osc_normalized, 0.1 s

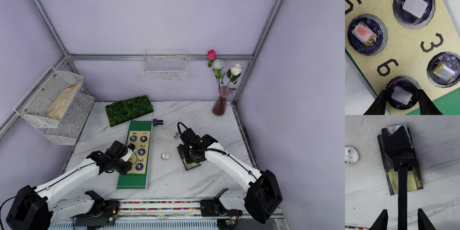R 214 -172 125, 24 2 -97, 12 -99 1, 40. L 195 186 67, 27 -16 -95, -53 -85 0, 43. Camera -126 -59 897, 63 -1 -77, -1 -100 0

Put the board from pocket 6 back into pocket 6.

[0.000, 0.000, 0.000, 0.000, 0.000, 0.000, 0.12, 0.000, 0.000, 0.000, 0.000, 0.000, 0.000, 0.17]
